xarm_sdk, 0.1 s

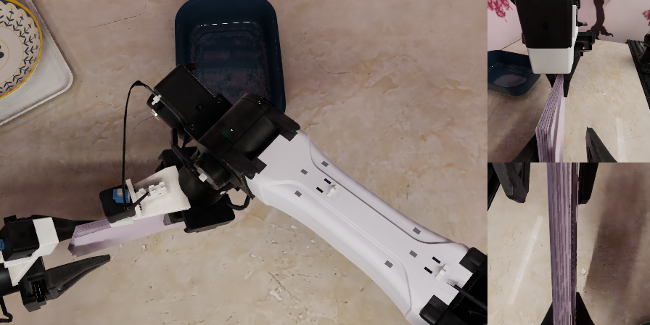R 287 88 125, -20 51 -83, 95 31 -4, 9. L 249 175 160, 27 -91 -30, -96 -30 3, 37. Camera 158 -3 761, 29 -1 -96, -6 -100 0
right.set_servo_cartesian([287.4, 87.6, 125.2, -177.4, -33.4, 106.5])
right.set_gripper_position(86)
left.set_servo_cartesian([249.5, 175.3, 160.3, 175.0, -72.2, -68.0])
left.set_gripper_position(363)

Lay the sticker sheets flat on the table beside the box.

right.set_servo_cartesian([289.0, 82.0, 131.3, -179.1, -34.0, 107.8])
right.set_gripper_position(31)
left.set_servo_cartesian([246.9, 197.3, 161.4, 176.7, -69.7, -68.4])
left.set_gripper_position(553)
